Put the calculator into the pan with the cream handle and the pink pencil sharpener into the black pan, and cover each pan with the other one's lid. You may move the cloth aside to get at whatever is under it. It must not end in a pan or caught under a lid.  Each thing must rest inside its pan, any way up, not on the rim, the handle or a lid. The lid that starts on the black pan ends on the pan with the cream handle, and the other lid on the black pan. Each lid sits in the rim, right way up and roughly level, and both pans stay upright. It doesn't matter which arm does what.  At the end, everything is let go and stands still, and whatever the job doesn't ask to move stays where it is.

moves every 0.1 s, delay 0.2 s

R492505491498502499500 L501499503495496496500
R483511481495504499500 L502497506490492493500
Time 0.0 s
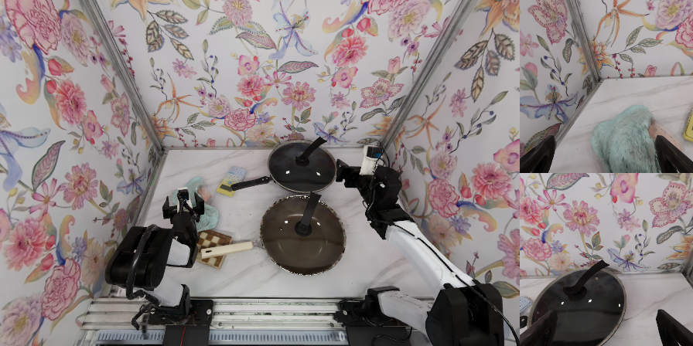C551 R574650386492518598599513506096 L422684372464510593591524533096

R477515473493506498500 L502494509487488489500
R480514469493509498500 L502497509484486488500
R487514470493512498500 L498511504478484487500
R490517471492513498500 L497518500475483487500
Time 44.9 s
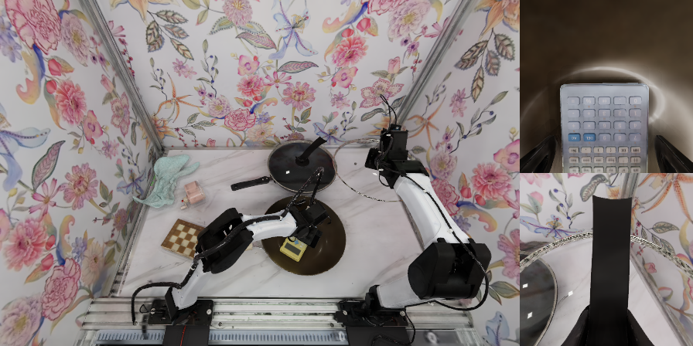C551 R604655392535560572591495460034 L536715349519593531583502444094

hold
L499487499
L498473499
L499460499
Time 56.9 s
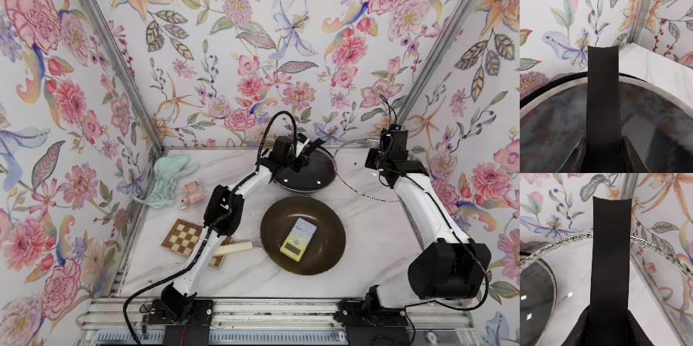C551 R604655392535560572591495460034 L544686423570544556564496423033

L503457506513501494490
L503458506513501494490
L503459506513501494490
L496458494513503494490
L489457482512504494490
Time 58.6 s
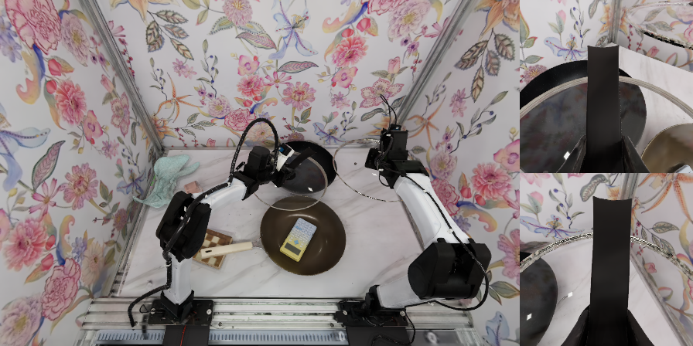C551 R604655392535560572591495460034 L525671392575541551557498418033

L515505452505511497490
L516508452505511498490
L517511453504510498490
L517512455504509498490
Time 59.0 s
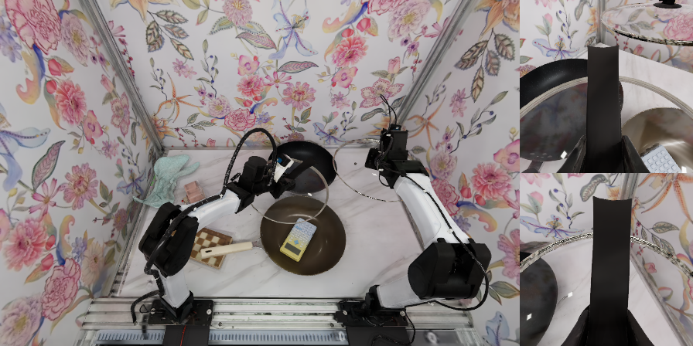C551 R604655392535560572591495460034 L524669378579540547552499414033

L519514457504508498490
L520515459504507499490
L520515463504506499490
L518515469503504498490
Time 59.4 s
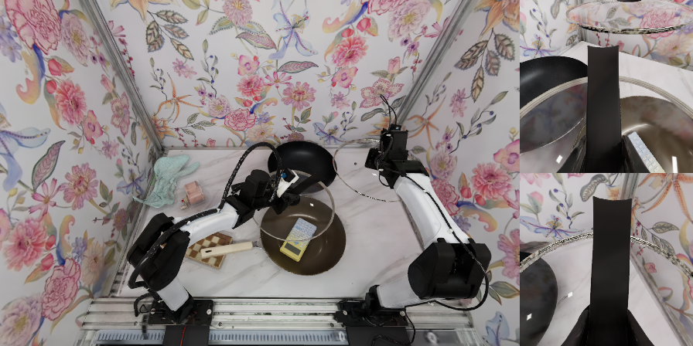C551 R604655392535560572591495460034 L527670363582540540544500410033

L515514475503503498490
L511512486503501498490
L510511490503501498490
L510510490503501497490
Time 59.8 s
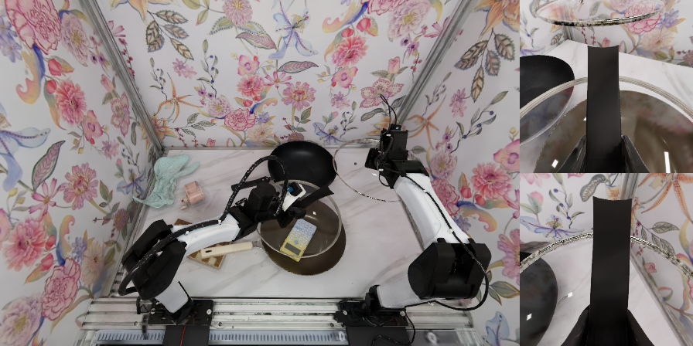C551 R604655392535560572591495460034 L531672352584541536539501408033

L511511489502502497490
L511512488502502498490
L511512488501502498490
L510511489502502498490
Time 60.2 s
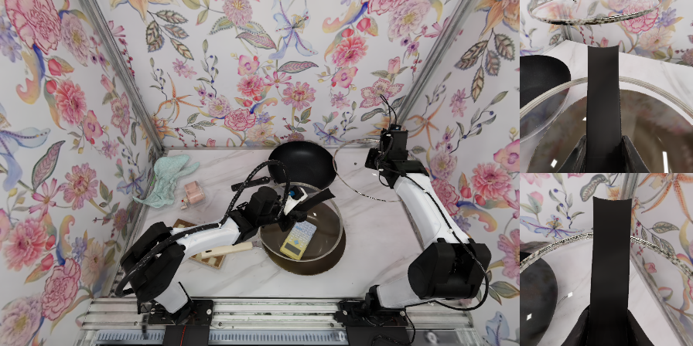C551 R604655392535560572591495460034 L532673349584541536539502408033

L509511490502502498490
L510511490502502497490
L509511493502502497490
L508511495502501497490
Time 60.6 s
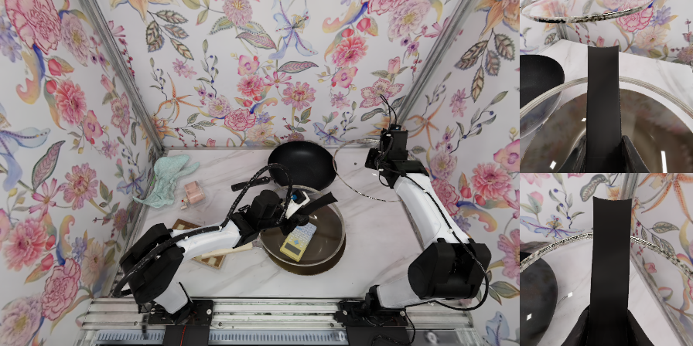C551 R604655392535560572591495460034 L533673346584541535538502407033

L507510497
L507509498502501498490
L507509497502501498490
L507509497502501498490
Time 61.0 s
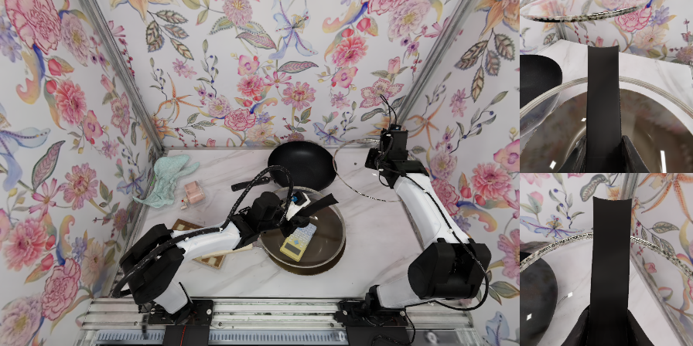C551 R604655392535560572591495460034 L533674346584541535538502407033

L507509498
L506507500
L505505503
L504504504
